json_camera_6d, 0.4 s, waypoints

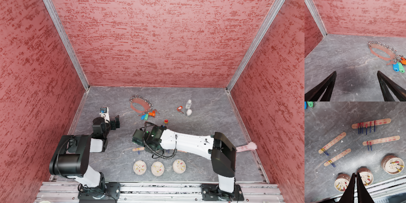R 24 255 798, 7 41 91, 93 31 -21, 4. L -261 97 928, 2 -48 88, 100 -3 -5, 92. Camera 882, 1 -63 -77
{"right": {"position": [0.024, 0.255, 0.798], "rotation": [0.370, -0.859, 0.355, 0.927, 0.313, -0.208], "gripper": 0.004}, "left": {"position": [-0.261, 0.097, 0.928], "rotation": [-0.052, -0.875, -0.482, 0.998, -0.034, -0.045], "gripper": 0.092}}

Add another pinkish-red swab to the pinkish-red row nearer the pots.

{"right": {"position": [0.103, 0.232, 0.839], "rotation": [0.228, -0.635, 0.739, 0.971, 0.201, -0.127], "gripper": 0.000}, "left": {"position": [-0.261, 0.097, 0.928], "rotation": [-0.052, -0.874, -0.483, 0.998, -0.034, -0.045], "gripper": 0.092}}
